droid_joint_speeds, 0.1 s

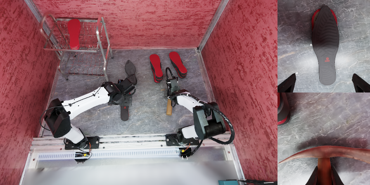R joints 14 81 35 -16 11 24, 306 -271 38, 50 -10 -86, -22 -97 -2, 22. L joints -53 92 71 -57 -9 -47, 222 61 119, 25 -6 -97, -7 -100 4, 94. Camera -148 -24 955, 46 -2 -89, -4 -100 1

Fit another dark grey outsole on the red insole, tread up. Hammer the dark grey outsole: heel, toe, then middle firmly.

[-0.01, 0.08, -0.03, -0.01, -0.01, 0.00, 0.97, -0.19, 0.05, -0.02, 0.08, -0.25, -0.14, 0.00]
